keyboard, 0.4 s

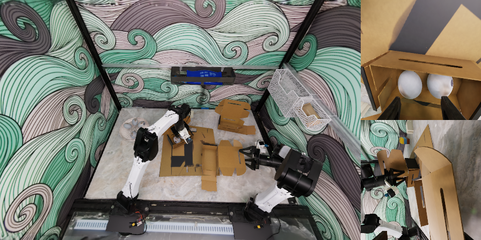R 343 765 390, -83 37 41, 32 93 -20, 92. L 0 798 562, 10 99 8, -84 13 -53, 51. Camera 882, -1 76 65, 100 1 0

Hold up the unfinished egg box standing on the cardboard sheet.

R> a18 r43 w3 L> d32 f8 w15 i3 e1 l4 x11
